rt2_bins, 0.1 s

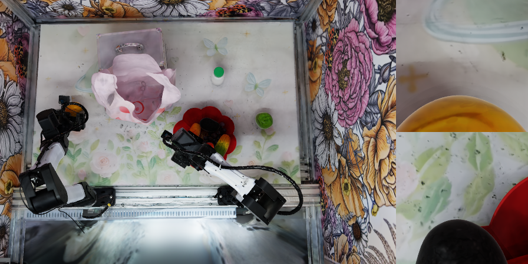R 188 -65 82, 21 35 -91, 85 -53 0, 82. L 345 370 45, 70 -9 -71, -13 -99 0, 75. Camera 36 -125 1410, 16 0 -99, -1 -100 0

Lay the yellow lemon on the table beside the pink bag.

0 128 128 128 128 128 128 39 128 128 128 128 128 128 162
